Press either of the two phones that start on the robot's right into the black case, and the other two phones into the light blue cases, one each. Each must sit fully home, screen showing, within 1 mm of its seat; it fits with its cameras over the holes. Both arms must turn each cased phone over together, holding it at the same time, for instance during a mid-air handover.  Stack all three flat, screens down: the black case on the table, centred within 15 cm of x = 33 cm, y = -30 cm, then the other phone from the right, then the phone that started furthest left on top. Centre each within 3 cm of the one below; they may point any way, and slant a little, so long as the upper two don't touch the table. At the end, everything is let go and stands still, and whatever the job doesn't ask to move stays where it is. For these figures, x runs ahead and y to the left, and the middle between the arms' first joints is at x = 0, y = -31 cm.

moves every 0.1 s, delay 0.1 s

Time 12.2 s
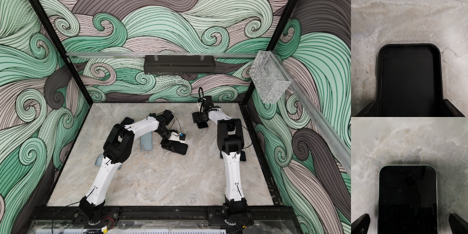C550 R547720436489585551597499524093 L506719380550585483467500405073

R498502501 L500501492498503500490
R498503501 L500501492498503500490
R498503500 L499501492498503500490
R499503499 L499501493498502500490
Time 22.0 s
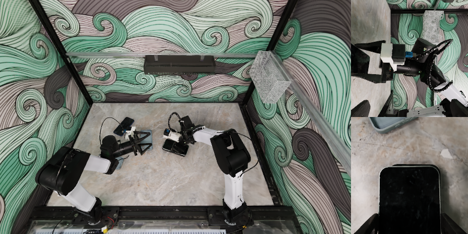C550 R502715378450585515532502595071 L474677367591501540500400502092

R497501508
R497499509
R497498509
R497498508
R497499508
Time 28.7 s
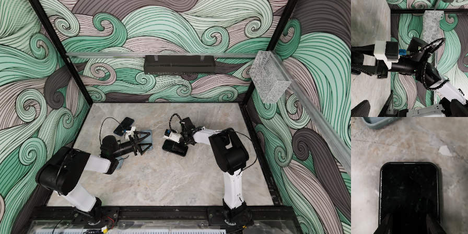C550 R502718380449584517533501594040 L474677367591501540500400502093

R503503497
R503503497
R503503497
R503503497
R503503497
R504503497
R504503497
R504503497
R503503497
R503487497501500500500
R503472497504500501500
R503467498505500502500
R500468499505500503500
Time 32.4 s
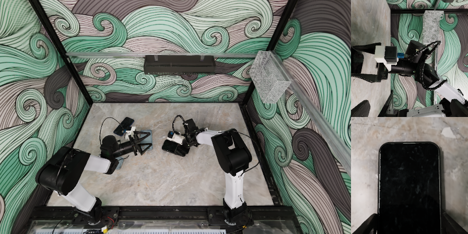C550 R507720377451586516534502594074 L474677367591501540500400502093

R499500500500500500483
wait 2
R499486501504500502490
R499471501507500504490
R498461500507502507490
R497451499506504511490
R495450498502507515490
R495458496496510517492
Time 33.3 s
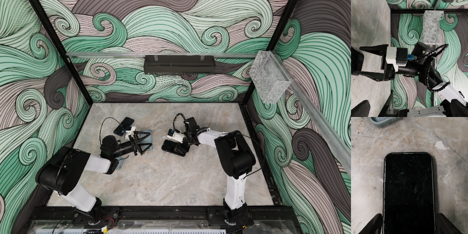C550 R505709379444580522535498594057 L474677367591501540500400502093

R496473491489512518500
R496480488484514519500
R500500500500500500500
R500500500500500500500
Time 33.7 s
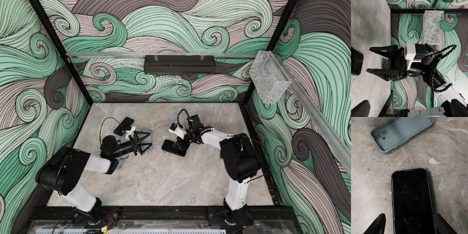C550 R504705378436574520542512590057 L474677367591501540500400502093

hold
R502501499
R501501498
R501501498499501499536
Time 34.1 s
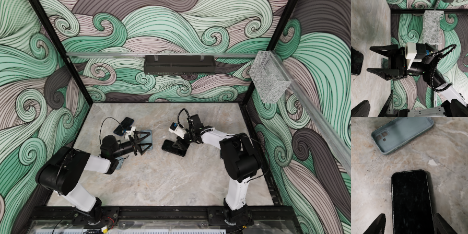C550 R504705379436574521541510591057 L474677367591501540500400502093

R501501498499501499536
R501501498499501499520
R501500498
R502501499
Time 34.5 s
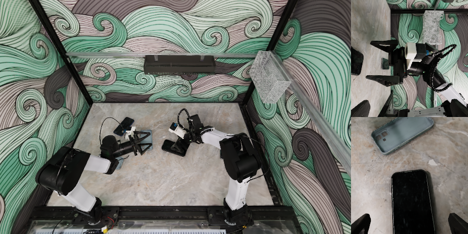C550 R504705379436574521541510591092 L474677367591501540500400502093

R502501499
R504504499500499492500
R507507499500497485500
R509511500501495480500
R509516499500493477500
R512523495498494478500
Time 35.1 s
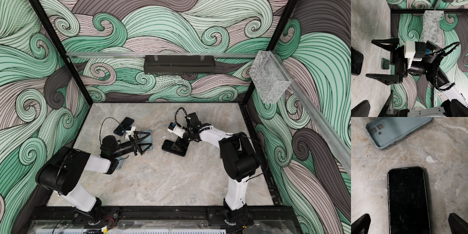C550 R504706380446581520539503592092 L474677367591501540500400502093

R513525494497495480500
R513521494497496485500
R510517496497497489500
R507513498498498493500
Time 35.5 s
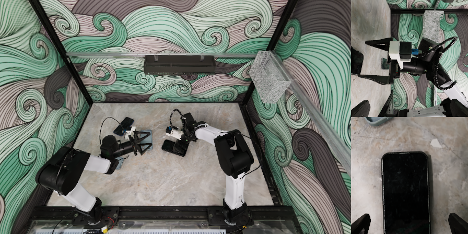C550 R507712379458589515536501593092 L474677367591501540500400502093

R505512498498498494500
R504511498498498495500
R503511498498498496500
R502510498498498497500
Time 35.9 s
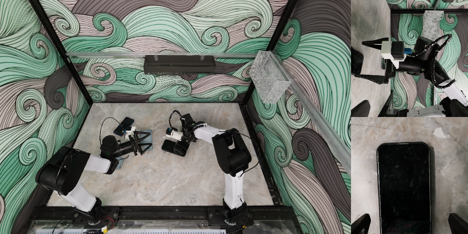C550 R508715378461591514535501594092 L474677367591501540500400502093

R502507498498498497500
R501505499499498498500
R501502499
R501502499
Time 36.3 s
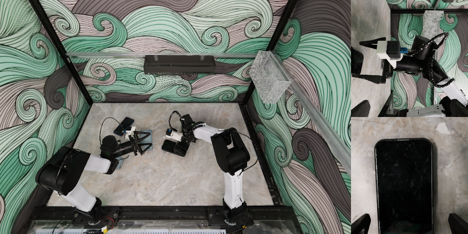C550 R508716378461591512535502594092 L474677367591501540500400502093

R501502499
R501502499
R501502499
R501502498
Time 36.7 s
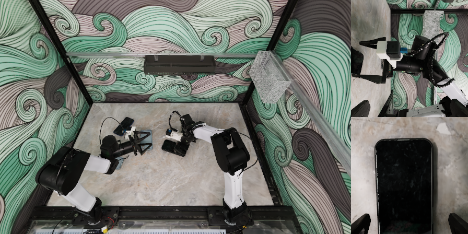C550 R508716378462592512534502594092 L474677367591501540500400502093

R501501499
hold
hold
hold
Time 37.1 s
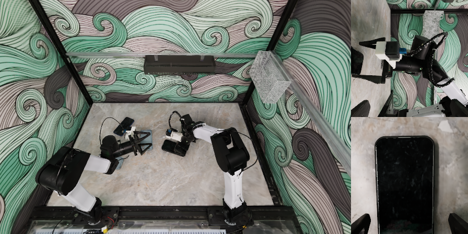C550 R509717378463592511533502594092 L474677367591501540500400502093

R498504499
R497506498
R496508498
R496509499
R496510499
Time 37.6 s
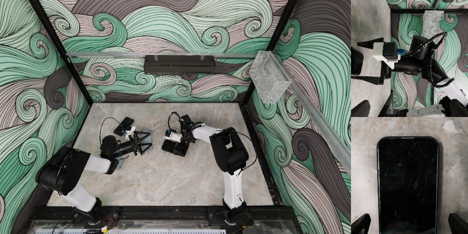C550 R507718378463592511532502595092 L474677367591501540500400502093

R497512498
R498511498
R500509497
R502507497
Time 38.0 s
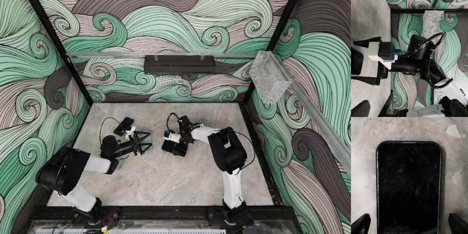C550 R506719378462592512531501595092 L474677367591501540500400502093

R503506496
R503506496
R503506496
R502505497
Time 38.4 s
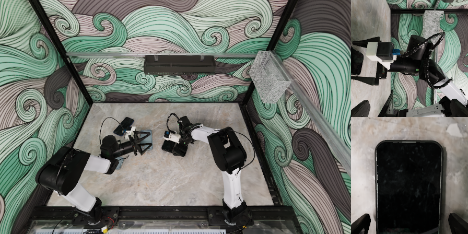C550 R506720377463592511532501595092 L474677367591501540500400502093

R501502499
hold
hold
hold
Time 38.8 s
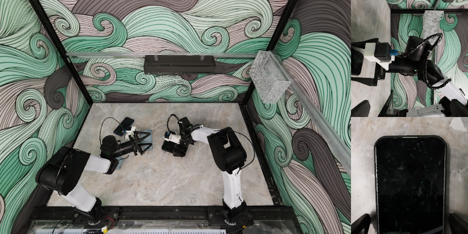C550 R506721377462592512533502594092 L474677367591501540500400502093

hold
R501500499500500500463
R500500499500500500463
R500500499500500500480
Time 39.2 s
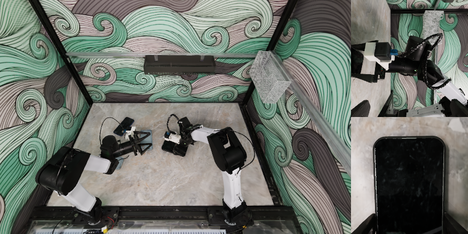C550 R506721377462592512533501594074 L474677367591501540500400502093

R501500499499500499482
R501500499499500499482
R501500499499500500482
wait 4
R500485499503500501490
R499470499506500503490
R498459499506502507490
R496450502506504511490
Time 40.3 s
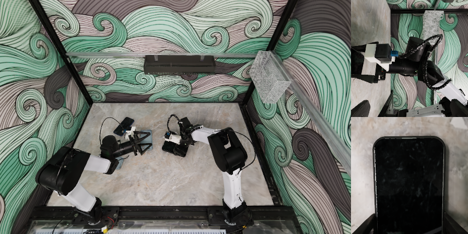C550 R508719375463592511534502594074 L474677367591501540500400502093

R490449506504507516490
R486453505500509520490
R486461503495511522490
R486464501491512524490
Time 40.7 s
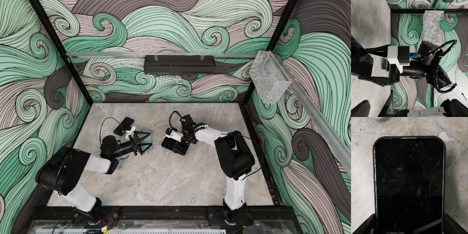C550 R506710375455588513542508591074 L474677367591501540500400502093

R484463501490512526490
R483461501490513527490
R481458502491513528490
R480456503493513529490
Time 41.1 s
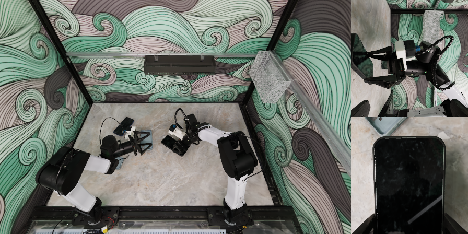C550 R505708372443582507553530580074 L474677367591501540500400502093

R479455505494512530490
R479454506494512530490
R479453508494512530490
R480452508495512530490
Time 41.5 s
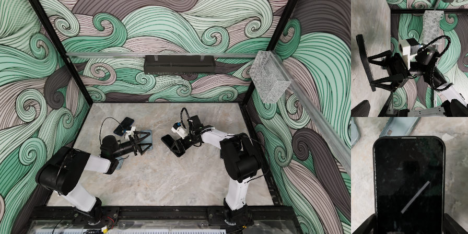C550 R502704370429571507557551564074 L474677367591501540500400502093

R481450508495512530490
R481449508496512530490
R481448509496512530490
R482447509497512530490
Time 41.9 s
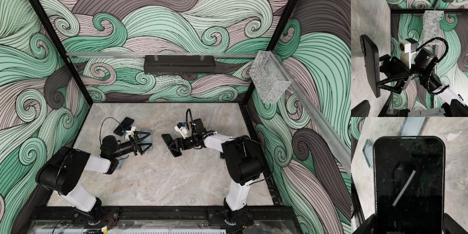C550 R499701369419558510556570544074 L474677367591501540500400502093

R482445509498512531490
R482444509499512531490
R482442509500511531490
R482439509501511530490
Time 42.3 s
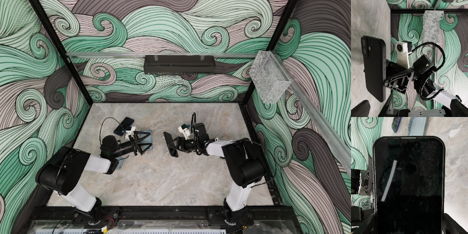C550 R497699368412544519547586520074 L474677367591501540500400502093

R482437508502511530490
R483438507503511530490
R488442509507509524490
R490444511508509522490
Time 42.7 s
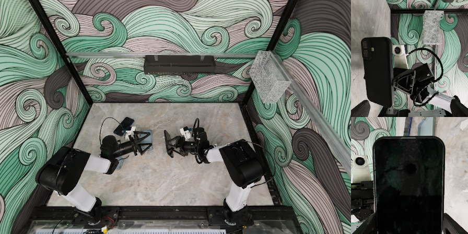C550 R494694367408530525532595503074 L474677367591501540500400502093

R491446511508510521490
R492450508508509520490
R492453507507510521490
R493453508506511521490 L500501500
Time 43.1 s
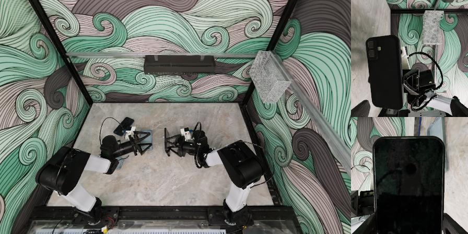C550 R492690367408521532520598493074 L474677367591501540500400502093

R494455508506511521490 L499501499
R496458508508508517490
R498461508511506513490
R499462508514504511490
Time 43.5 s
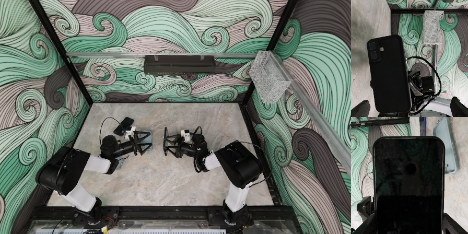C550 R490687368409515539510598485074 L474677367591501540500400502093

R499464506515502509490
R499466505515501508490
R498467504515501508490
R498469504514501507490
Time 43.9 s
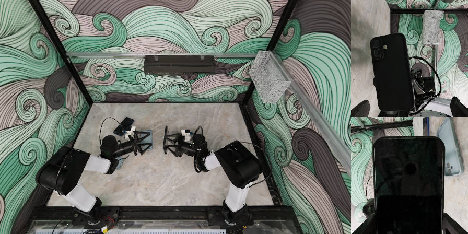C550 R490685369410512541508599486074 L474677367591501540500400502093

R499472503513501506490
R499477502511500505490
R499480501509500504490
R499484501507500503490
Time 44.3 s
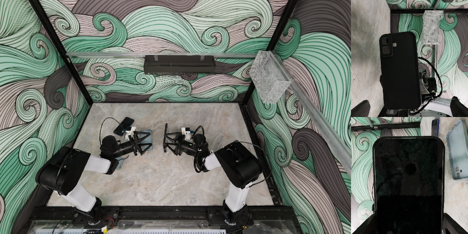C550 R490681369410507542504600493074 L473677367591501540500400502093

R499489501505500502490
R499492500504500501490
R499494500
R500496500
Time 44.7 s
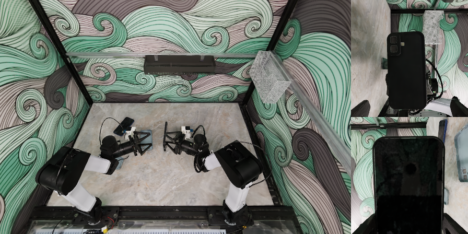C550 R490679369409503542502600497074 L473677367591501540500400502093

R500497501
R500497501
R500498501
R500498501
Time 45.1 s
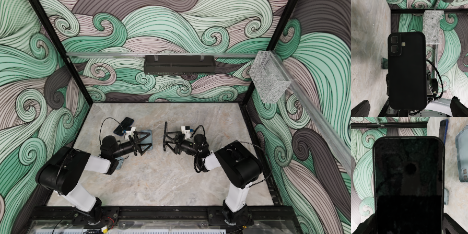C550 R490679369409503542503600497074 L473677367591501540500400502093

R500498501
R500498501
R500498501
R500498501
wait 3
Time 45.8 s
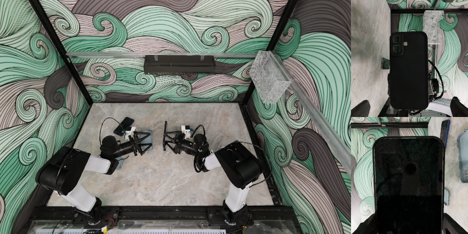C550 R490678369409503542502600498074 L473677367591501540500400502093

hold
L512502510500501498500
L523504520500503497500
L528503525500503497500
L529493525503502496500
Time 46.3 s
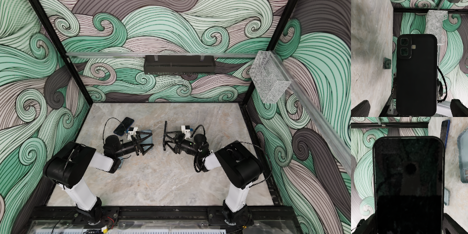C550 R490678369409503542502600498074 L478682371593502538500400506093

L525487520504501496500
L522489518503500496500
L515492513502500497500
L513492511502499497500
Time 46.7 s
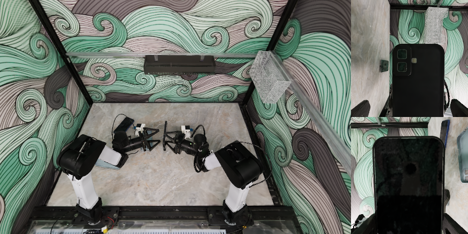C550 R490678369409503542502600498074 L485681375593499536497400504093

L512492510
L513491510502499498500
L513491510
L510491509
